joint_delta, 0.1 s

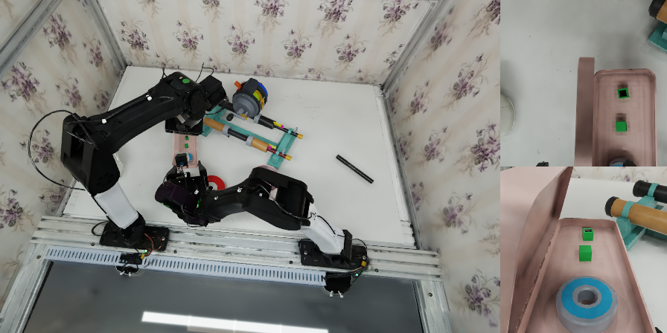R joints 80 130 77 18 61 32, 228 177 78, 93 25 -27, 26 -97 -1, 70. L joints -35 97 87 -78 -31 -44, 302 200 181, 32 42 -85, 22 -91 -36, 43. Camera -188 -47 839, 50 3 -87, 9 -100 2

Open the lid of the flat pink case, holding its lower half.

R500500500500500500493 L505499487516503509499
